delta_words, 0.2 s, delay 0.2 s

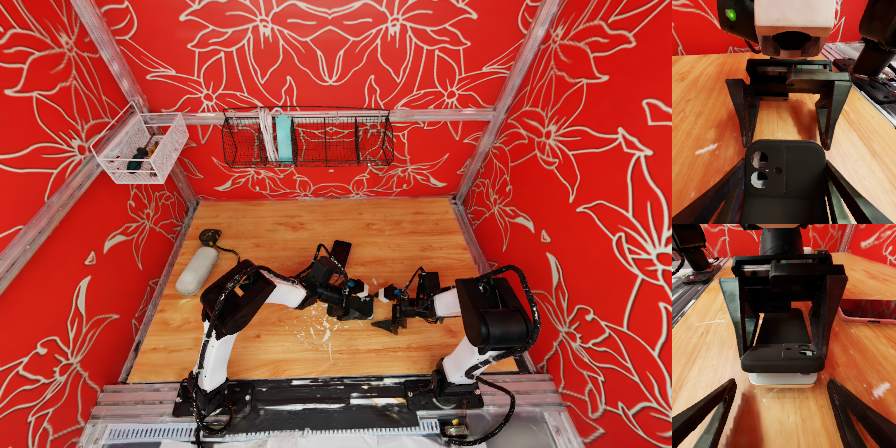R 128 841 364, -90 42 14, 15 0 99, 93. L 87 830 372, 90 42 -13, -15 1 -99, 74. Camera 866, 0 76 65, 100 0 0

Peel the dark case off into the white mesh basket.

R left 10 down 5 away 5 cw 1 tipright 1 open 1 L right 0 close 41
